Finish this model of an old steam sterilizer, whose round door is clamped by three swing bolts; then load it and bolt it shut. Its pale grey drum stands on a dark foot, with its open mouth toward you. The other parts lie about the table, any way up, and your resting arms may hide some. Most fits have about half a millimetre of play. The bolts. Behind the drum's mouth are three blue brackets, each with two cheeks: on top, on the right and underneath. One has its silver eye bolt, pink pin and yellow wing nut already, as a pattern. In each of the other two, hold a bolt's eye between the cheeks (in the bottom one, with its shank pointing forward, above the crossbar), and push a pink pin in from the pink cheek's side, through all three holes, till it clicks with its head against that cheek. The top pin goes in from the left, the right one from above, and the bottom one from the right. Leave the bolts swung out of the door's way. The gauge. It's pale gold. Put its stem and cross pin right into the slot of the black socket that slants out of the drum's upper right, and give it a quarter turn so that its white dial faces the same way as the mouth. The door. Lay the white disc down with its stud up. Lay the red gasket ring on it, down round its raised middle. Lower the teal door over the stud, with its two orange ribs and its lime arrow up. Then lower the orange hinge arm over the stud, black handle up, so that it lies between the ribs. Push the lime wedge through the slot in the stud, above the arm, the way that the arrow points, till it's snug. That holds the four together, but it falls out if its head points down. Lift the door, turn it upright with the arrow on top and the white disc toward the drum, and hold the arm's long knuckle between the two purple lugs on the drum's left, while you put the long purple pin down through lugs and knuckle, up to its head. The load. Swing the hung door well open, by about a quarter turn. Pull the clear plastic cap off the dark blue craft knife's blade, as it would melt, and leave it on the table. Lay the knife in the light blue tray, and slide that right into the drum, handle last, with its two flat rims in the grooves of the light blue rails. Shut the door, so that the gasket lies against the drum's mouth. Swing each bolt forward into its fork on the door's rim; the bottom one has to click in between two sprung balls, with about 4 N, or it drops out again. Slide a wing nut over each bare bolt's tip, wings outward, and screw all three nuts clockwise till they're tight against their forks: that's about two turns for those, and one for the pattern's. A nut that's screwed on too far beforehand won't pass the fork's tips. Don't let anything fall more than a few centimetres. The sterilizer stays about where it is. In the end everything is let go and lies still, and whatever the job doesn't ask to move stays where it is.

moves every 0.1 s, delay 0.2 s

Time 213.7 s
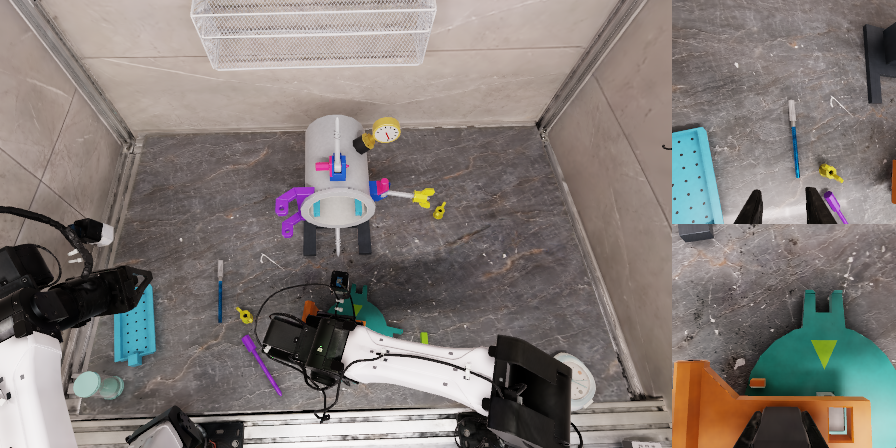C563 R498695294508587549599500485024 L413661306523580556595470503024

R501502501
R500503501
R500504501
R500503501
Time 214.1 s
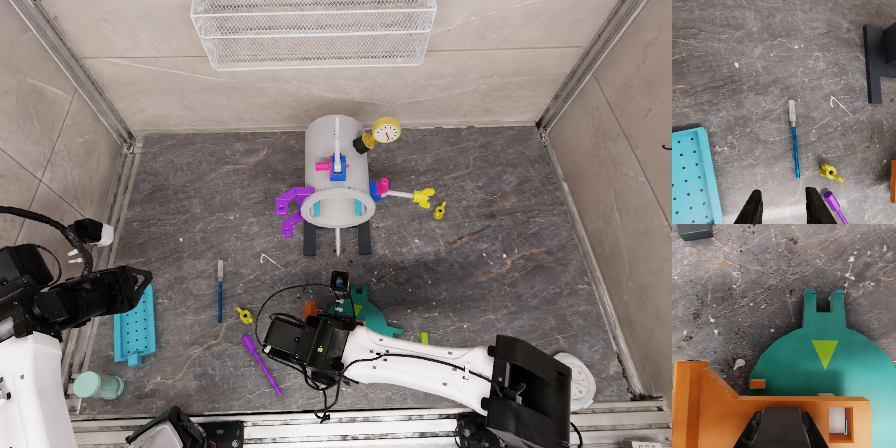C563 R498695294508587549599500485024 L413661306523580556595470503024

hold
hold
hold
hold
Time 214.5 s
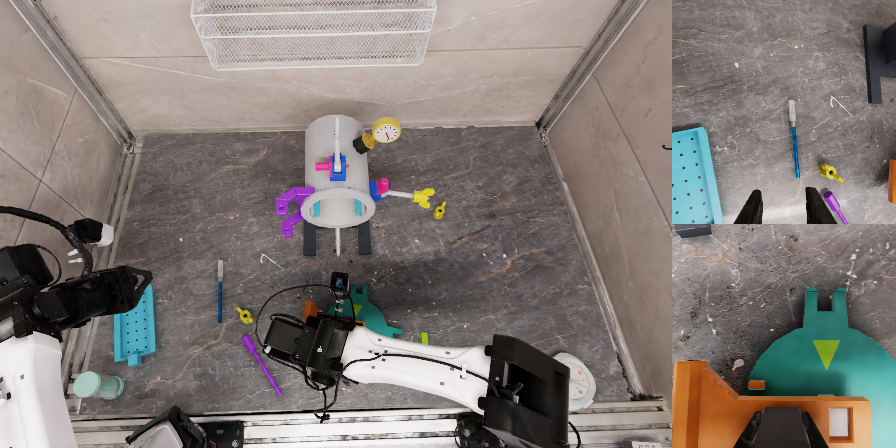C563 R498696295508587549599499486024 L413661306523580556595470504024

R500503500
R500507500
R500506501
R500505501
R500503501
R500502501
R500502501
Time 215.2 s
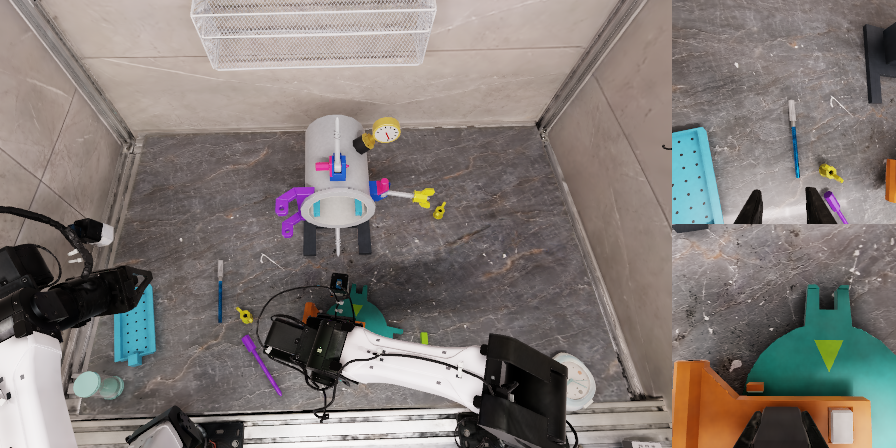C563 R498698295508587549599499486024 L413661306523580556595470504024

R500503501
R500503501
R500503501
R500504501
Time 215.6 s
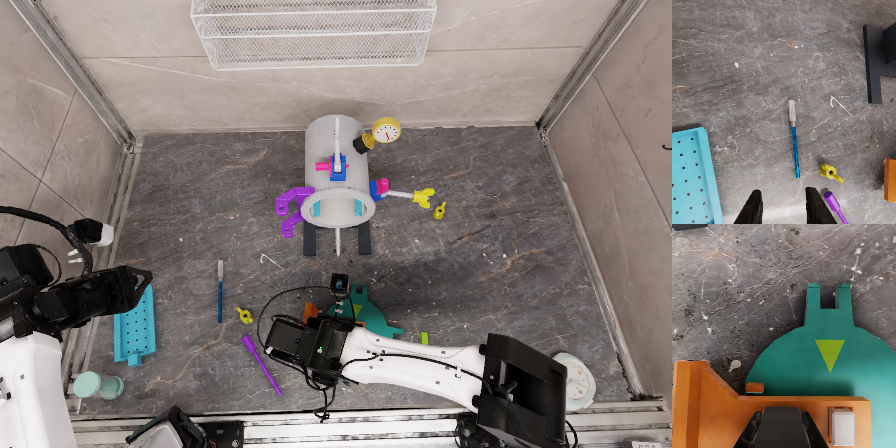C563 R498699295508587549599499486024 L413661306523580556595470504024

R500505501
R500507501
R500505500
R500503500
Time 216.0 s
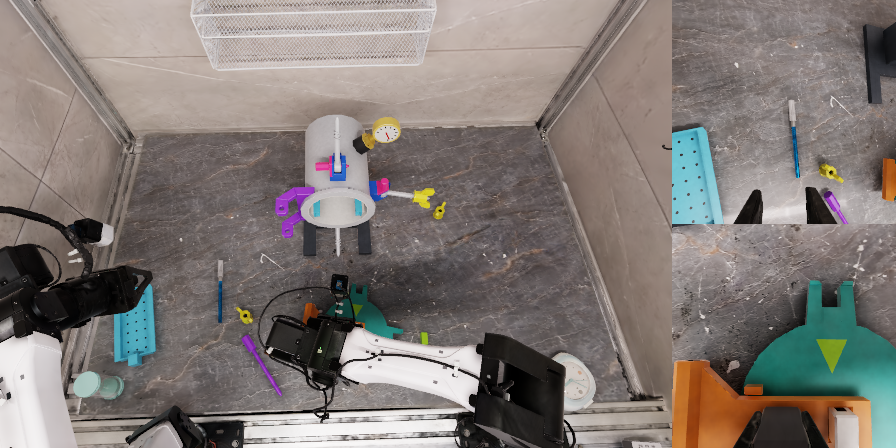C563 R498700295508587549599499486024 L413661306523580556595470504024

hold
hold
hold
R500500500501500500515
R500500500501500500515
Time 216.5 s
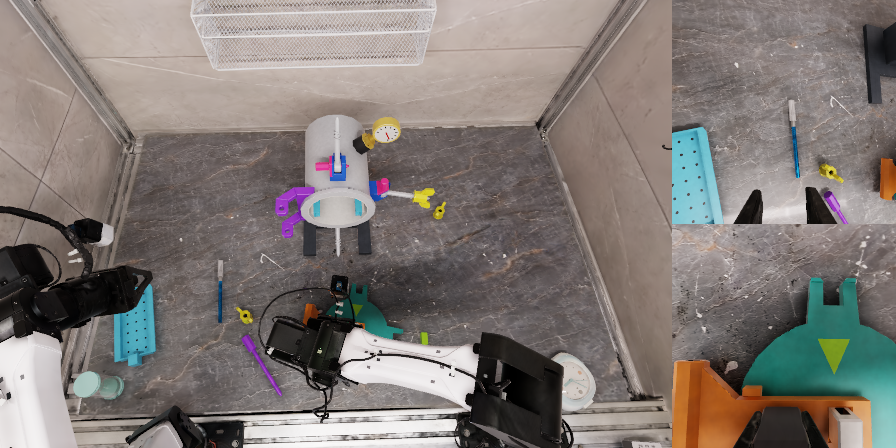C563 R498701295508587549599499486024 L413661306523580556595470504024

R500500501501500500511
hold
hold
hold
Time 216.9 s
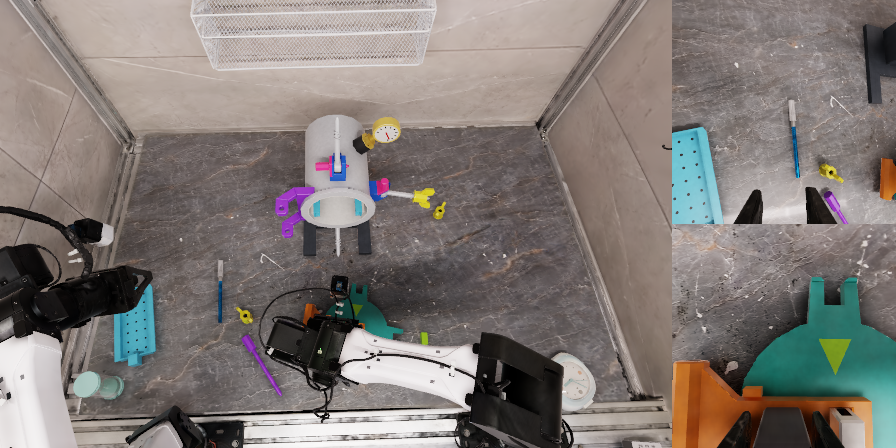C563 R498701295507587549599500486037 L413661306523580556595470504024

R504497495500501498500
R506495489499501497500
R503490482499501497500
R499485476
R496482476
R495480480
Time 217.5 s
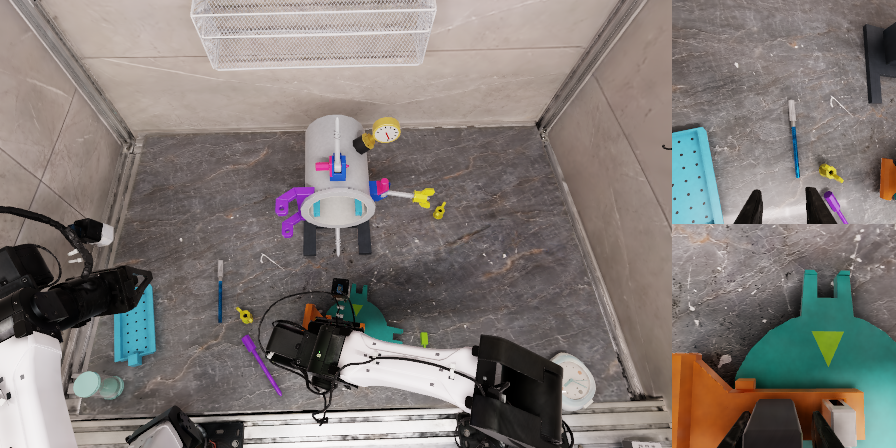C563 R499701292509587548599497486037 L413661306523580556595470504024

R499480484500503502500
R502480485500503501500
R501476480500502502500
R498472475499500503500
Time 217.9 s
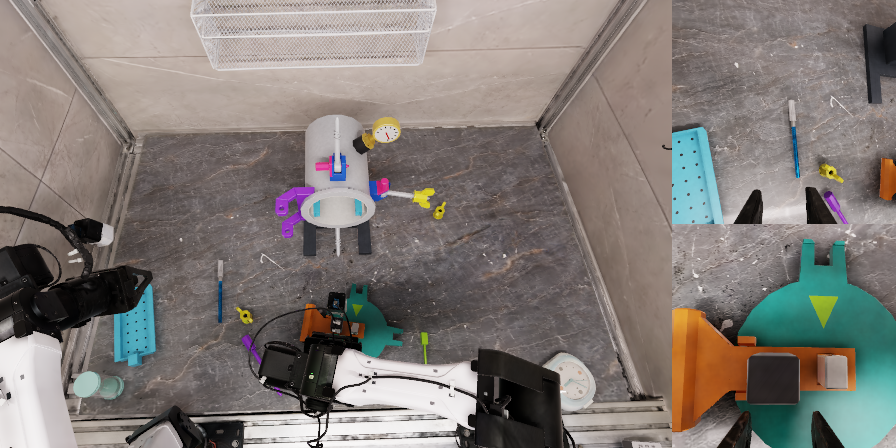C563 R499700285511587548599495486037 L413661306523580556595470504024

R502468478497499505500
R508466483494498506500
R522469496492498505500
R535477504490497503500
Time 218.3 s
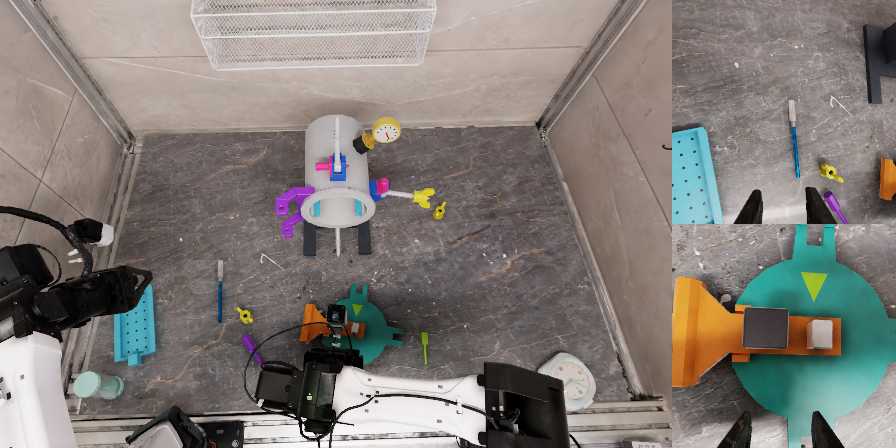C563 R499696279510587547599495488037 L413661306523580556595470504024

R542486509489497500500
R542491508489496500500
R538493505489493501500
R539494503488492503500
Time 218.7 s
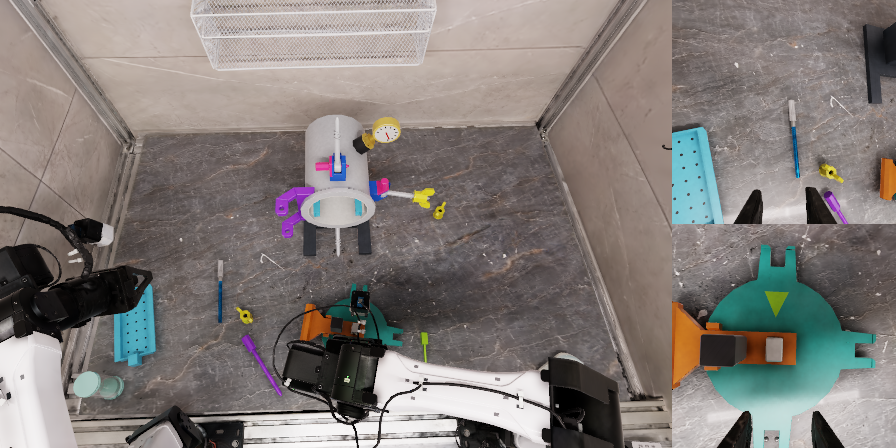C563 R509690283508590542599496488037 L413661306523580556595470504024

R524493501491493504500
R523495500492493505500
R525497499493492506500
R535500498492492506500
